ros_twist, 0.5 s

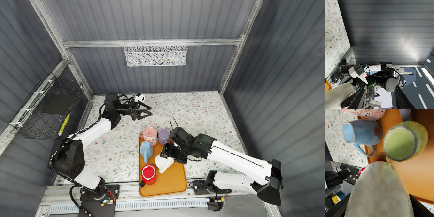R 115 -71 173, 8 53 -85, -11 -84 -53, 76. L 304 21 319, -15 -99 0, 1 0 100, 39. Camera -142 -37 874, 64 -2 -77, -4 -100 -1

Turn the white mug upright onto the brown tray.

right_twist: {linear: {x: 0.173, y: -0.064, z: 0.074}, angular: {x: 0.85, y: -0.66, z: -0.20}}
right_gripper: {position: 0.035}
left_twist: {linear: {x: 0.001, y: 0.000, z: 0.001}, angular: {x: 0.00, y: 0.00, z: 0.00}}
left_gripper: {position: 0.038}
